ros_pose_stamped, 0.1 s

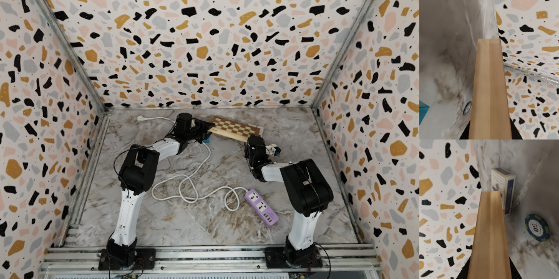R 480 -198 87, 91 -5 -41, -40 16 -90, 29. L 549 -16 89, 55 -74 -38, 40 -16 90, 29. Camera -122 -4 964, 57 0 -82, -1 -100 -1
right_pose: {position: {x: 0.4803, y: -0.1982, z: 0.0868}, orientation: {x: -0.533, y: 0.649, z: -0.368, w: 0.400}}
right_gripper: {position: 0.0291}
left_pose: {position: {x: 0.5489, y: -0.0160, z: 0.0891}, orientation: {x: 0.753, y: 0.348, z: 0.114, w: 0.547}}
left_gripper: {position: 0.0292}

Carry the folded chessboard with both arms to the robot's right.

right_pose: {position: {x: 0.4740, y: -0.2363, z: 0.1076}, orientation: {x: -0.549, y: 0.620, z: -0.372, w: 0.420}}
right_gripper: {position: 0.0000}
left_pose: {position: {x: 0.5356, y: -0.0513, z: 0.1085}, orientation: {x: 0.735, y: 0.357, z: 0.142, w: 0.559}}
left_gripper: {position: 0.0000}
